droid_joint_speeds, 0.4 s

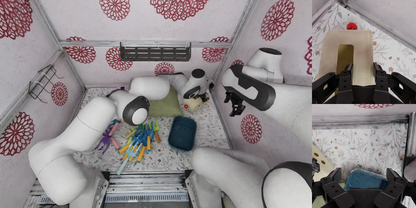R joints -10 -42 -14 -156 -10 115 31, 297 -441 302, 0 1 -100, -100 4 0, 85. L joints -41 63 -20 -58 23 144 -52, 527 -397 120, 24 -36 -90, -82 -57 1, 35. Camera -129 -35 868, 63 -2 -78, -2 -100 1

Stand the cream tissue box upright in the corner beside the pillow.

[0.00, 0.00, 0.00, 0.00, 0.00, 0.00, 0.00, 0.00, -0.01, 0.04, 0.01, 0.02, 0.00, 0.03, 0.00, 1.00]
